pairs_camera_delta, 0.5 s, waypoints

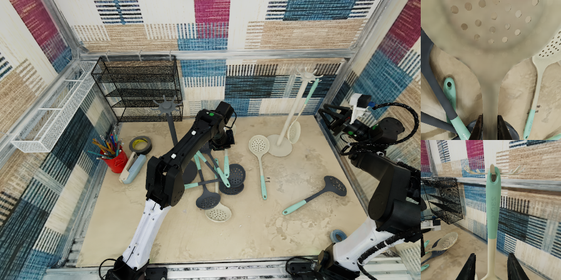R 413 -110 700, -67 -64 38, 74 -53 42, 32. L 68 31 842, 31 41 86, 94 -23 -24, 14. Camera 795, -1 -63 -78

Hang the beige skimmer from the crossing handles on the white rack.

R: position x=-100 y=+99 z=-53 rotation rx=+15.6 ry=+10.8 rz=-6.8 grip=+33 | L: position x=+60 y=-8 z=-58 rotation rx=-25.2 ry=+15.1 rz=-28.7 grip=-14
